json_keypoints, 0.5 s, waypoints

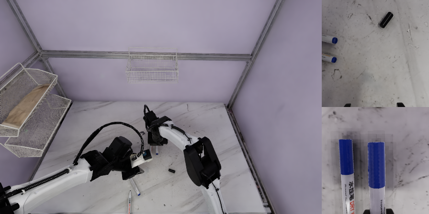R 417 -52 38, 22 4 -97, 2 -100 -4, 12. L 247 22 118, 21 -56 -80, -96 -26 -7, 36. Camera -43 -49 823, 68 -3 -73, -1 -100 2
{"right": {"points": [391.0, -56.4, 154.9, 417.1, -35.7, 38.5, 417.7, -67.4, 37.3]}, "left": {"points": [221.7, 90.0, 213.4, 220.3, 15.2, 115.5, 274.0, 29.7, 119.6]}}

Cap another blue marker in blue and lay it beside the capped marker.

{"right": {"points": [392.4, -56.7, 131.4, 420.5, -47.8, 14.6, 420.3, -67.8, 14.7]}, "left": {"points": [194.7, 92.4, 229.1, 189.6, 27.3, 124.5, 233.2, 61.8, 116.1]}}
